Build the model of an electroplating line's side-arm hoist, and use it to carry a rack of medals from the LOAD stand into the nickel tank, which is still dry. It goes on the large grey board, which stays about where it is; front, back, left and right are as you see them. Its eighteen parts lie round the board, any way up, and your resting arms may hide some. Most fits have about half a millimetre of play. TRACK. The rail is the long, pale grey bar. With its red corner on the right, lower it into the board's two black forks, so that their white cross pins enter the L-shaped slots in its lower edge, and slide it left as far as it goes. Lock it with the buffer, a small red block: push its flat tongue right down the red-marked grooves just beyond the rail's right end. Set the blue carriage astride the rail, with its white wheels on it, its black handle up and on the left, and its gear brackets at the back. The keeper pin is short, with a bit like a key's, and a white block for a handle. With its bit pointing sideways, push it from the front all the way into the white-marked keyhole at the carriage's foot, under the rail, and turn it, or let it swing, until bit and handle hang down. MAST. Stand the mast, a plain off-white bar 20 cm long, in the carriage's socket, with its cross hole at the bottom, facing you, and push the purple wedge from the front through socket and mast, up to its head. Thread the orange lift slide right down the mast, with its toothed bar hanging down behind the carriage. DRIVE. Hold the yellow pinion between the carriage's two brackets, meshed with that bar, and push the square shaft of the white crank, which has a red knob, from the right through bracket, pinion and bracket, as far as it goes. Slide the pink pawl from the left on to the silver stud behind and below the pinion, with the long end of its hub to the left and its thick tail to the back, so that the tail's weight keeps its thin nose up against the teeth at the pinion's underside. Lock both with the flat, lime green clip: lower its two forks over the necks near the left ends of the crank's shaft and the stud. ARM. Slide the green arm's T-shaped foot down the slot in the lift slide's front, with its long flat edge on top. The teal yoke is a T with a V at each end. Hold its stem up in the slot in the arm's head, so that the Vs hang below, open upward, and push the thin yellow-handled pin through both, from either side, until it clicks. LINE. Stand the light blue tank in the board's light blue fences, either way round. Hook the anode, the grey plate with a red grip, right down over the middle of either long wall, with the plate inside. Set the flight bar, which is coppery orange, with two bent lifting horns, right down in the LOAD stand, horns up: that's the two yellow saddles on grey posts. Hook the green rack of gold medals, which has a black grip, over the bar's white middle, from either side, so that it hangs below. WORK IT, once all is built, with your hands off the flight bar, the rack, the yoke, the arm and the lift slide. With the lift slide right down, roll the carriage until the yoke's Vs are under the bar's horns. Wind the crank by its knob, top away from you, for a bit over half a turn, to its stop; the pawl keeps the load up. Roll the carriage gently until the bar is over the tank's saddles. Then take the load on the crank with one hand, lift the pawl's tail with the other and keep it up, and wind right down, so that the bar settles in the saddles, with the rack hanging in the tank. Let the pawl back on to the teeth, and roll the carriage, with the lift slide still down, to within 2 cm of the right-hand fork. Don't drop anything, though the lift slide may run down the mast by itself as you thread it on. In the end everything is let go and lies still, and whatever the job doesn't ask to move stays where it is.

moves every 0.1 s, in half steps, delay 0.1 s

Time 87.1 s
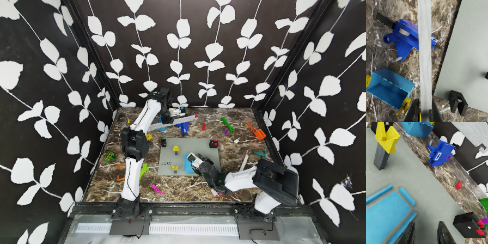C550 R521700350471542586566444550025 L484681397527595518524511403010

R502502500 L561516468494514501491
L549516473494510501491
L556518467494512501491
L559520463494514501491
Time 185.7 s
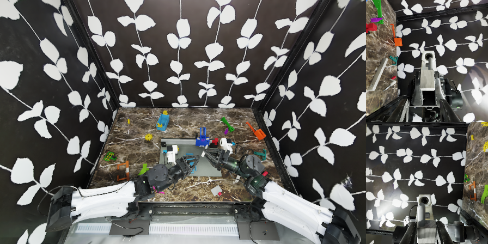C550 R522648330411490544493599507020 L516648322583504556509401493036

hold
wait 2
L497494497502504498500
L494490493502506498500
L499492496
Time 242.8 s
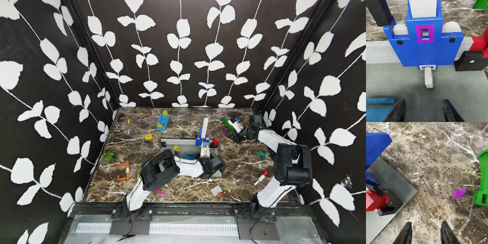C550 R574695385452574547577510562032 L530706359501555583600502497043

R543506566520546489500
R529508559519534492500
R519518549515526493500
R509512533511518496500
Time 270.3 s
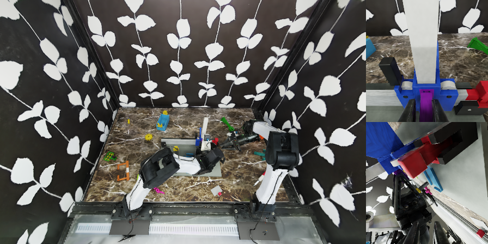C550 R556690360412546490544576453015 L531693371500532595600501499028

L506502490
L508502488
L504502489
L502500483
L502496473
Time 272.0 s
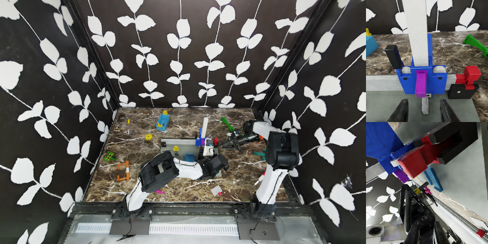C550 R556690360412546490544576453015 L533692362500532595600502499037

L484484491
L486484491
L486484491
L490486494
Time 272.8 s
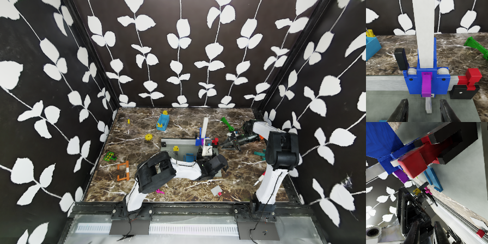C550 R556690360412546490544576453015 L531690361500532595600502500037

hold
hold
hold
R511502502499500496540
R524502505498500492540
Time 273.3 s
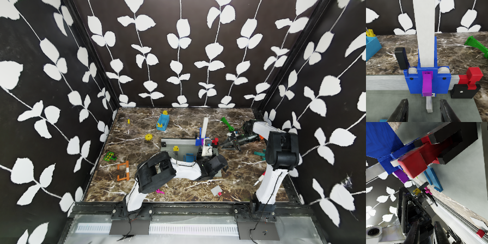C550 R556690360412546490544576453024 L531690361499532595600502500037

R541514510497500478540
R554526515497498466532
R567546518496500452522
R576560520491502441507
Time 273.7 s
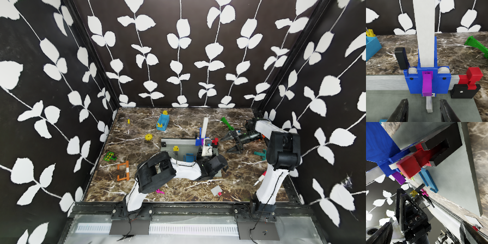C550 R561690361416553491550572453082 L531690361499532595600502500037

R586568527490508433500
R592568537493512430500
R598566548497518427500
R604562553498524427500
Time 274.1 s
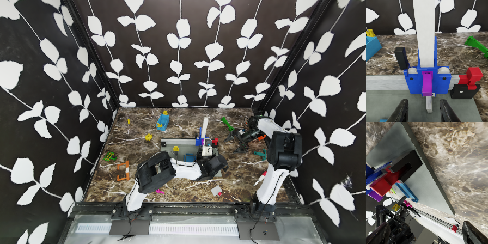C550 R571697363433574490567554449085 L531690361499532595600502500037

R607554559503530428500
R610546564507532427500
R611534570511536430500
R615522576516538431500
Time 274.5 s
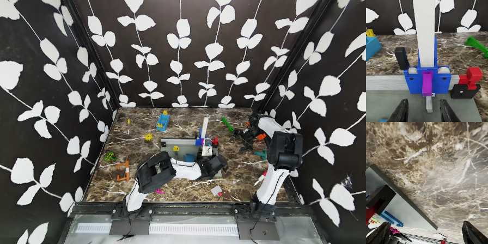C550 R583703368459591495575531442085 L531690361499532595600502500037

R615512577518542433500
R617502577523544434500
R617492577525548435500
R619484577527548437500
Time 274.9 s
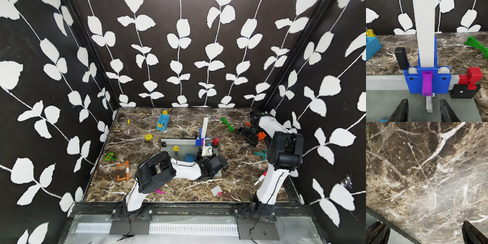C550 R596705375486599505571513431085 L531690361499532595600502500037

R619472577532550438500
R617466577536550439500
R611464570535550443500
R604462565536548449500
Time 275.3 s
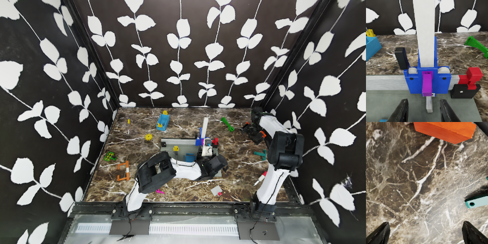C550 R609703382513598514559504419085 L531690361499532595600502500037

R595464559535542456500
R588468555532538460500
R574478548527530465500
R565486543522526471500
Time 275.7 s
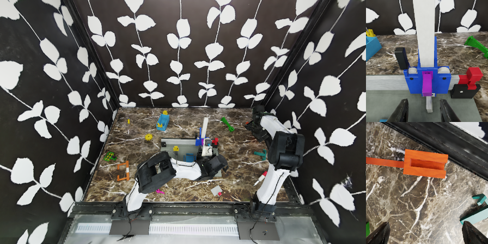C550 R619700387532593521546504411085 L531690361499532595600502500037

R551492536518520478500
R541498530515516483500
R533498528511512485500
R528498525512510487500
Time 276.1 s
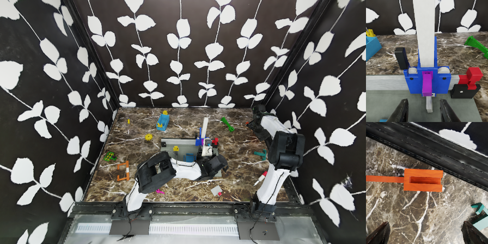C550 R623698389538590523541506409085 L531690361499532595600502500037

R525500523510510488500
R525500523510510488500
R523502520508508490500
R517498515507506492500
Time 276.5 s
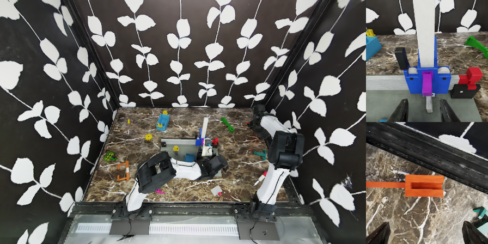C550 R625699390541588524539506408085 L531690361499532595600502500037

R510492510505502495500
R506490507
R501494504
hold
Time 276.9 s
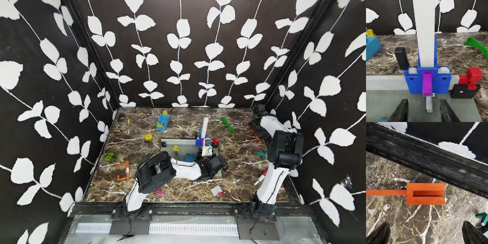C550 R627698392544586525538508408085 L531690361499532595600502500037

hold
R497502497
R497502497
R497502497
R497502497
R497502497
R497502497
R497502497
R502512502
R509520504
R516534509
R521546514
R519550514
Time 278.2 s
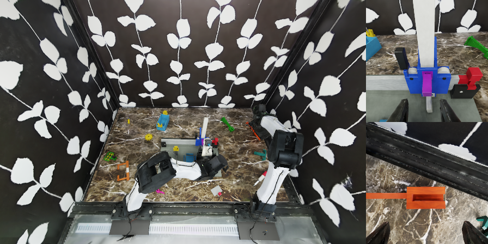C550 R628700392545586525537508407085 L531690361499532595600502500037

R516546515
R509534512
R506530511
R506530509
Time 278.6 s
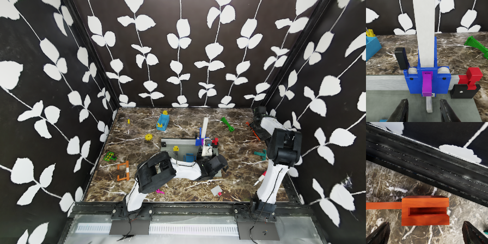C550 R631705394545586525537507407085 L531690361499532595600502500037

R506532507
R503530503
R503530503
R503530503
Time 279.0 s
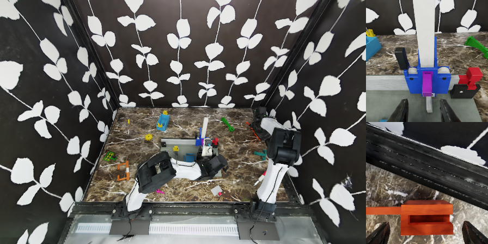C550 R633707395545585525537508407085 L531690361499532595600502500037

R505534503
R502532502
R500526500
R498520500
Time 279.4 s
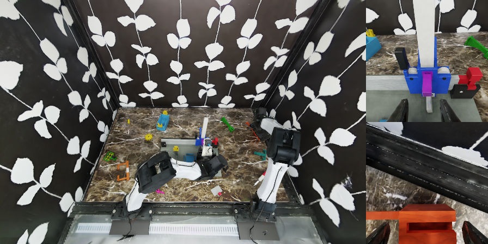C550 R634709396545585525537508407085 L531690361499532595600502500037

R498518498
R496518499
R498516498
R498512498
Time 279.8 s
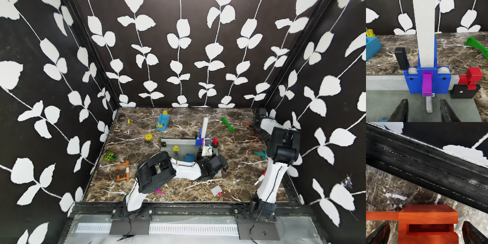C550 R634710396545586526538508408085 L531690361499532595600502500037

R500506498
hold
hold
hold
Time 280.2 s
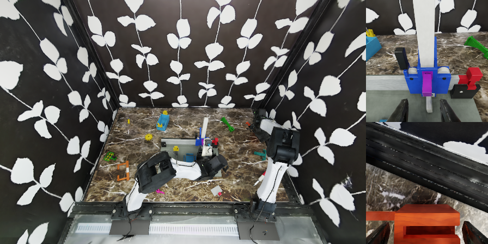C550 R633712396544586525538508408085 L531690361499532595600502500037

hold
R500498500500500500460
R500498500500500500460
R500498500500500500460
R500498500500500500460
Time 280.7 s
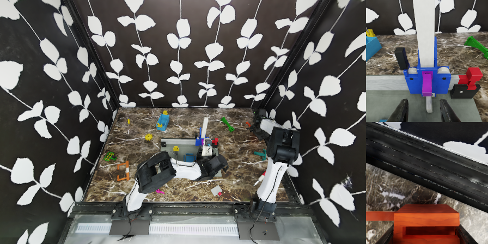C550 R633712396544586525538508408060 L531690361499532595600502500037

R500498500500500500460
R500498500500500500460
hold
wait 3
L504488501500502498537
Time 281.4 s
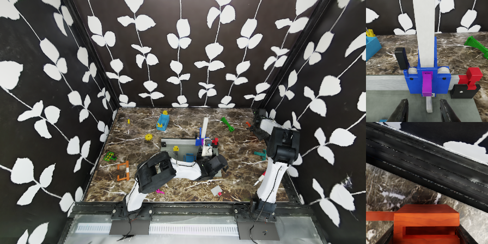C550 R633712396544586525538508408060 L531690361499532595600502500037

L508474500501502494537
L515442503503502487519
L521414504506504480500
L528378504506506472500
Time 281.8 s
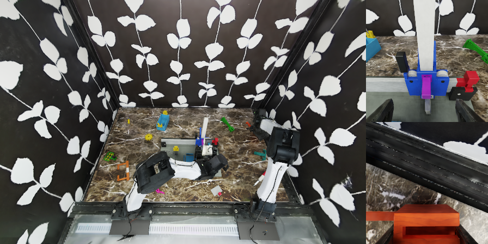C550 R633712396544586525538508408060 L531686361501531595600499500073

L528358506508508470500
L524346509504512472500
L521346512502514479500
L512352520496524493500
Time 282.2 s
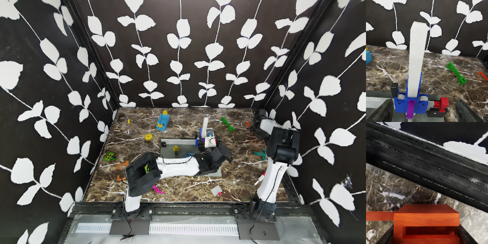C550 R633712396544586525538508408060 L536662362509525596598480496073

L508360527493534506500
L496392538489544525500
L494418538486552538500
L496464529482558549500
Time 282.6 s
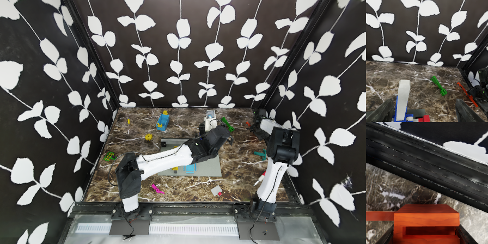C550 R633712396544586525538508408060 L536636367524525594595475483073

L500496520479562554500
L500524508475564555500
L497534503475566553500
L493546497474568549500
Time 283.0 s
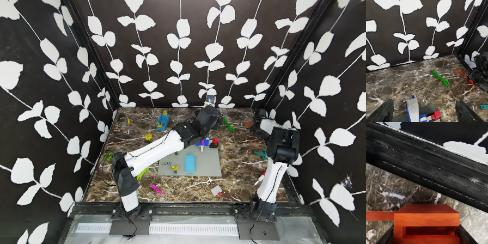C550 R633712396544586525538508408060 L534629373540538584592491461073

L493562495473568547500
L491574488470570543500
L490578482470572539500
L484570473468574530500
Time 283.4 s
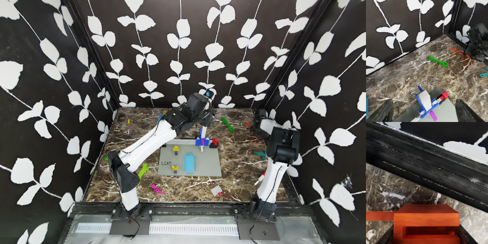C550 R633712396544586525538508408060 L529632374552554566578502438073

L478558466468574521500
L472540457467576509500
L471530451467576501500
L467514444467574489500
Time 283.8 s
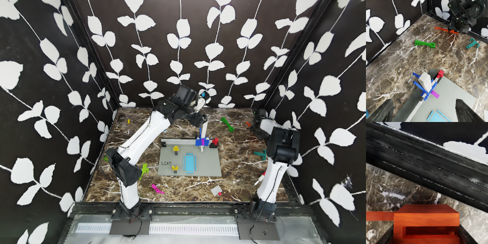C550 R633712396544586525538508408060 L522636372563566541556498417073

L468502439469572480500
L472490438471566471500
L480480443474560467500
L489478449478550466500
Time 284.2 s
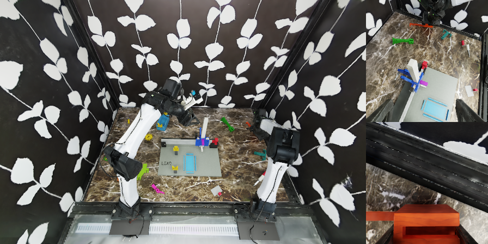C550 R633712396544586525538508408060 L514634367576564514530485406073

L495478458480542465500
L505488464482532471500
L511492475484524475500
R500484500 L513498485488516482500
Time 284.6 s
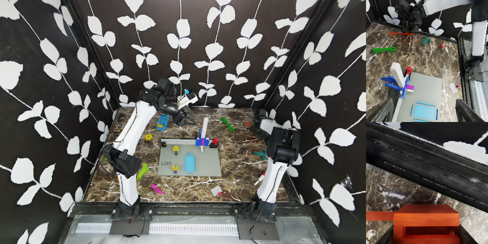C550 R633712396544586525538508408060 L512630362585553498512477403073

R500472500 L509506492489512488500
R498458502 L505508497490508490500
R495446507503498497490 L506508499492508491500
R485432517509490494490 L504508501492506493500
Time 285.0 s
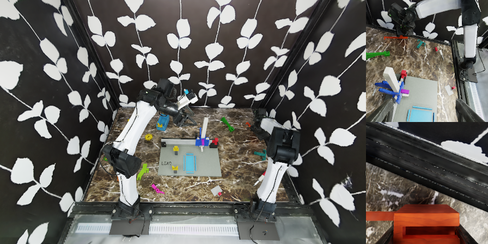C550 R633710395543587523538505408060 L513629360586550493507474404073

R476420524513482493490 L504506501494506493500
R462398531518472490490 L503508503495504495500
R444384543522462487490 L503510505493502497500
R428378546523454485490 L503510505
